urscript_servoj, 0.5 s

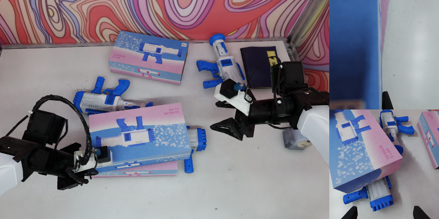R joints 2 90 67 -44 -49 -59, 340 -173 184, 25 76 -60, 95 -32 -2, 65. L joints -16 80 46 -43 28 64, 229 157 88, 6 -51 -86, -99 -13 1, 2. Camera 20 -17 795, 49 -3 -87, -3 -100 2
servoj([0.0303, 1.5715, 1.1730, -0.7622, -0.8542, -1.0359]) # right
rq_move(77) # right
servoj([-0.2803, 1.3901, 0.8023, -0.7556, 0.4952, 1.1111]) # left
rq_move(250) # left

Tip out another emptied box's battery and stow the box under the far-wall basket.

servoj([-0.1035, 1.3551, 0.9632, -0.9258, 0.6094, 1.0818]) # left
rq_move(255) # left
